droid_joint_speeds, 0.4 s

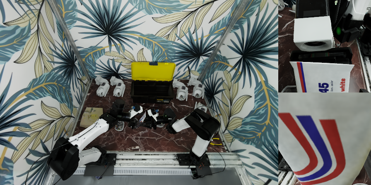R joints 38 104 29 75 -59 10, 198 36 151, -13 99 -1, 98 13 -18, 33. L joints -31 67 39 -6 51 21, 201 33 196, 4 -93 -36, -99 -10 13, 71. Camera -125 58 884, 62 0 -79, 0 -100 0

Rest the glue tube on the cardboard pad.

[0.00, 0.00, 0.00, 0.00, 0.00, 0.00, 0.74, 0.00, 0.00, 0.00, 0.00, 0.00, 0.00, 0.20]
